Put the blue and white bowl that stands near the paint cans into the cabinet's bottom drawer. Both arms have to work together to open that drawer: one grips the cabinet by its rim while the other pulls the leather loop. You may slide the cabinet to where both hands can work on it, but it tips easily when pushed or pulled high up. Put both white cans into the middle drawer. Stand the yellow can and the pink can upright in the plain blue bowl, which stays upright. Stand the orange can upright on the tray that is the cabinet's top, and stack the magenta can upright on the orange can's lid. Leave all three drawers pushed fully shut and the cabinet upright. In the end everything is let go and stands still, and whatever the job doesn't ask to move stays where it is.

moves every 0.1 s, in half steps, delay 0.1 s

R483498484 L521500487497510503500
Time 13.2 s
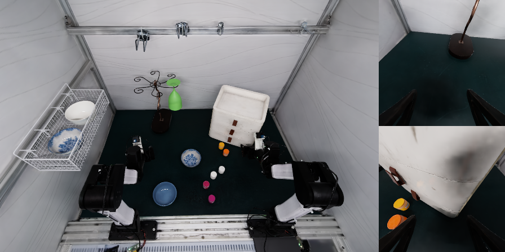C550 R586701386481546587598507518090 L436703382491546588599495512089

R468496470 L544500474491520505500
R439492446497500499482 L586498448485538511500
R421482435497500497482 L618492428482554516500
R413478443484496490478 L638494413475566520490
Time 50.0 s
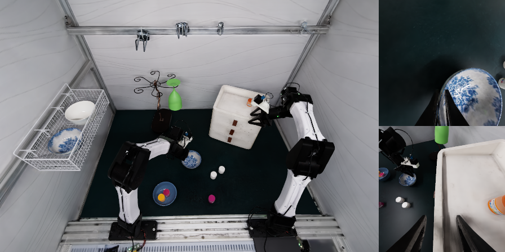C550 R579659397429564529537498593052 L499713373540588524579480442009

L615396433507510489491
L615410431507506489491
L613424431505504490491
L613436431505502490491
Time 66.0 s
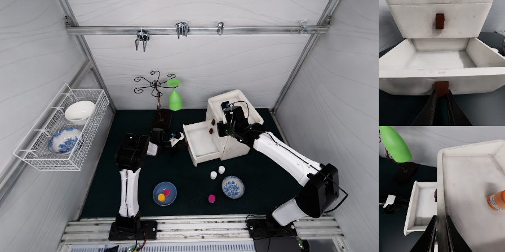C550 R541659387482564575596497526015 L498712391592531524525501403015

R497512499497496505539 L500500500500500500500
R498510501497496505523
R497510499497494503500
R497510499497494503500
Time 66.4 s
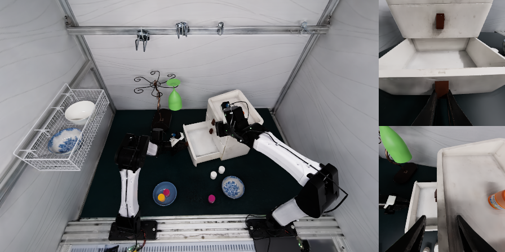C550 R541659387482564575597498526054 L498712391592531524525501403015

R497508499497494503500
R503490497497494503500
R509468495499494503500
R510456486497490499500
R506444479499488498500
R500436446499470490500
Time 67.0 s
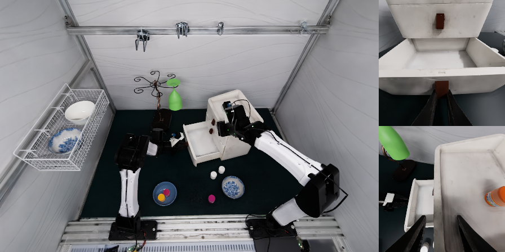C550 R543659386483568571597497526054 L498712391592531524525501403015

R494426414502456485500
R491432371501438477500
R491436337500426473500
R489472323500430475495
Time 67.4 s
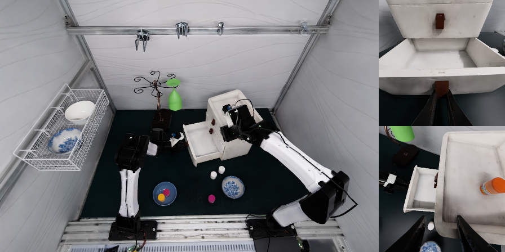C550 R546656373482575563590487541054 L498712391592531524525501403015

R489504330502440480495
R487522349511458495492
R487520370519474509495
R485524392525488519494
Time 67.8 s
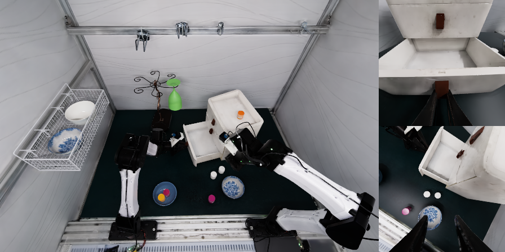C550 R548667342480586547571480567046 L498712391592531524525501403015

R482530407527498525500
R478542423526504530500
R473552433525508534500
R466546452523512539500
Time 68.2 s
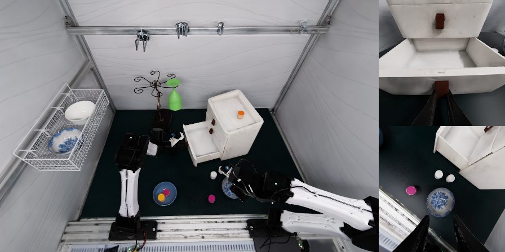C550 R552684320483587547563473573042 L498712391592531524525501403015

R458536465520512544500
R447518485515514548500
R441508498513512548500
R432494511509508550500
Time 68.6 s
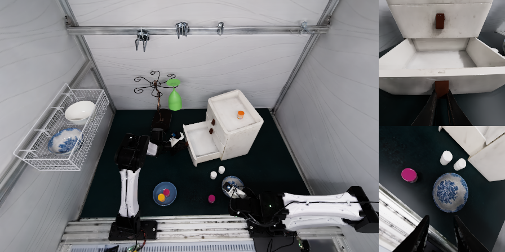C550 R555699312486584552564467570042 L498712391592531524525501403015

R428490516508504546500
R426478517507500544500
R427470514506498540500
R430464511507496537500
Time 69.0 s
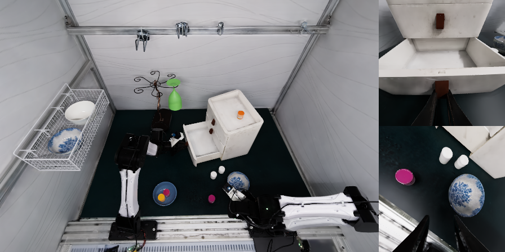C550 R554704313485583554569470566042 L498712391592531524525501403015

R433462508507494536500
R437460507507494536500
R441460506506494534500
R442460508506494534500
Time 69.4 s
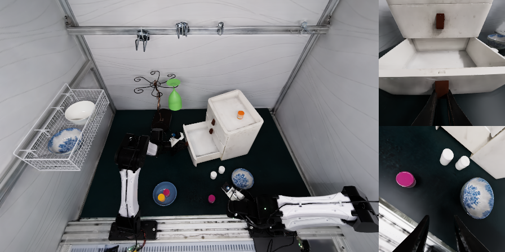C550 R553704313484583554569470566042 L498712391592531524525501403015

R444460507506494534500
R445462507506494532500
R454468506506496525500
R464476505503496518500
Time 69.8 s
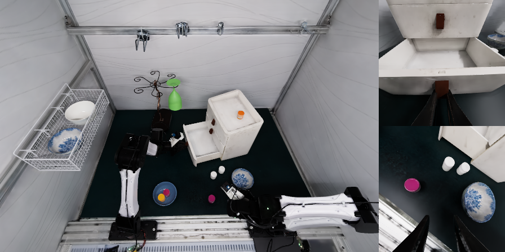C550 R550702313477581555570475567042 L498712391592531524525501403015

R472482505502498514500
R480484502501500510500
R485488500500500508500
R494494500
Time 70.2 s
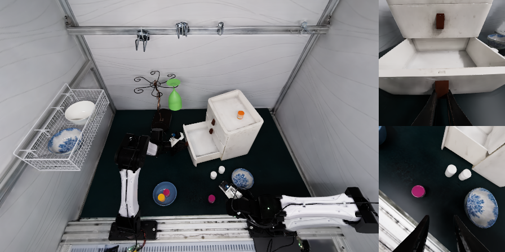C550 R547700314472578555571478567042 L498712391592531524525501403015

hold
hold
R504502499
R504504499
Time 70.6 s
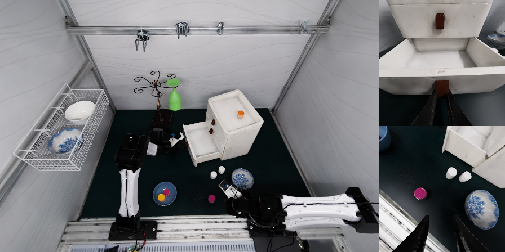C550 R546699314470578556571479567042 L498712391592531524525501403015

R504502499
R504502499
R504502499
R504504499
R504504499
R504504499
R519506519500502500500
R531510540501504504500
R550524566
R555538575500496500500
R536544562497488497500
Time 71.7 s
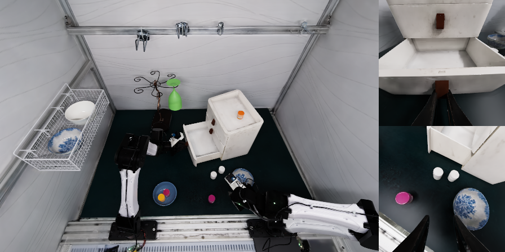C550 R554700323475576560578480559042 L498712391592531524525501403015

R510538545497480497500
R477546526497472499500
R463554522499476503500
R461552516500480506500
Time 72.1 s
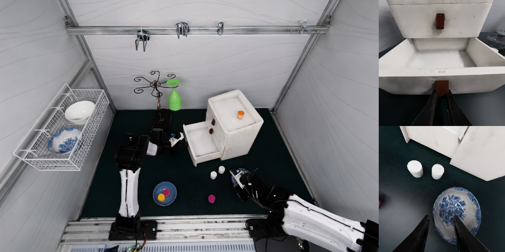C550 R561707332479579558578477558042 L498712391592531524525501403015

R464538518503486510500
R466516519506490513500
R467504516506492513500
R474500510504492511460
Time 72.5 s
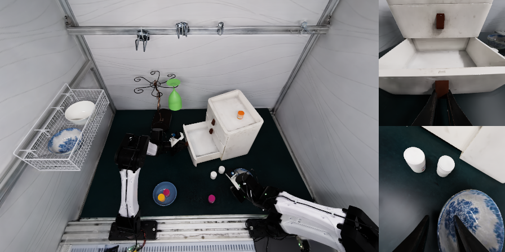C550 R559715333478580556575477562042 L498712391592531524525501403015

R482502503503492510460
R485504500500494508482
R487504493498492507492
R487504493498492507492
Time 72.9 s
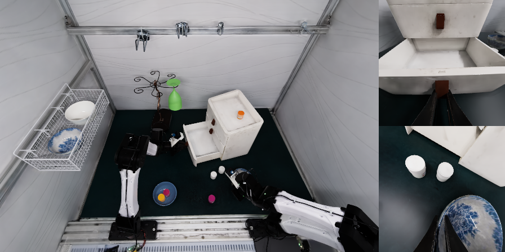C550 R558714335477578557575477562009 L498712391592531524525501403015

R487504493500494506492
R491484490499494504492
R492464488499494504492
R484452490499494504492
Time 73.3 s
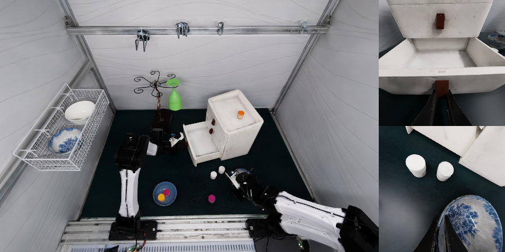C550 R559713334477579557575477562009 L498712391592531524525501403014

R468442499502496506492
R431436515502496506492
R405434525
R378428540504502505492
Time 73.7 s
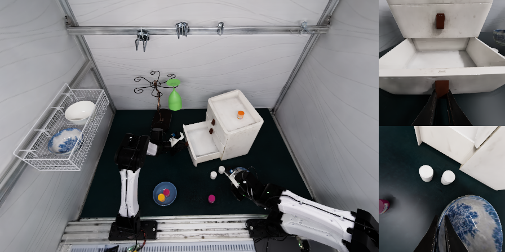C550 R553706333474579555572478565009 L498712391592531524525501403014

R366424548505506509492
R365420557507508510492
R362422562507508510492
R369434570507506508492
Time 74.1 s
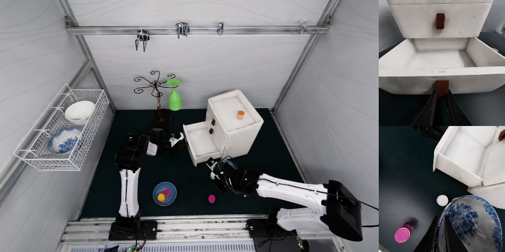C550 R532696339474580554572479566009 L498712391592531524525501403014

R377444576506506505492
R396456595504510505492
R409462612502514508492
R439474632501524510492
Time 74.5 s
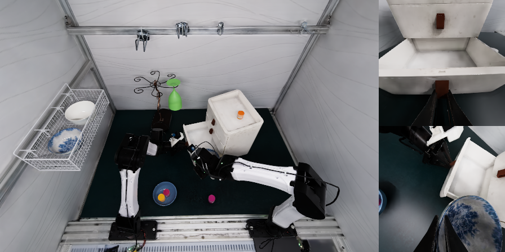C550 R512688352474579555574479564009 L498712391592531524525501403014

R459484645498530513492
R477494633496530514492
R484500616495526516492
R489502579496518514492
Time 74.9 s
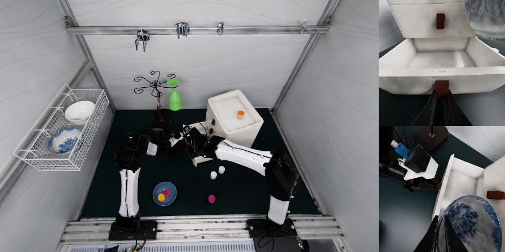C550 R507686375480578559584483551009 L498712391592531524525501403014

R486500555497512511492
R484498530497506509492
R479496521499502509492
R481496512500500508492
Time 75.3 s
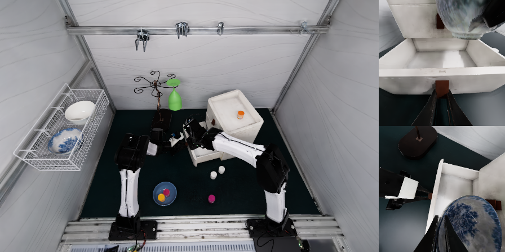C550 R508687384483579559589486544009 L498712391592531524525501403014

R482498510500498508492
R482498508500498508492
R482498508500498508492
R482498508502498506492
